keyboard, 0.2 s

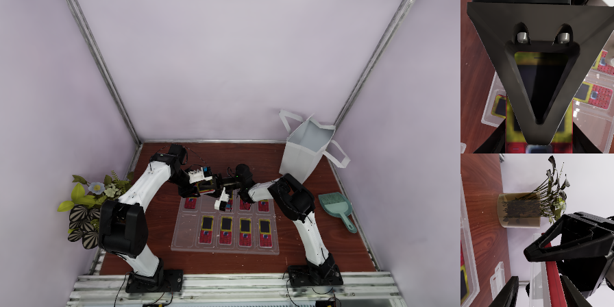R -98 749 437, -97 -1 -23, 1 -100 1, 41. L -121 748 433, 46 88 9, 23 -2 -97, 53. Camera 903, 2 76 65, 100 -3 0

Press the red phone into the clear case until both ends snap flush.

R> x1 L> x41
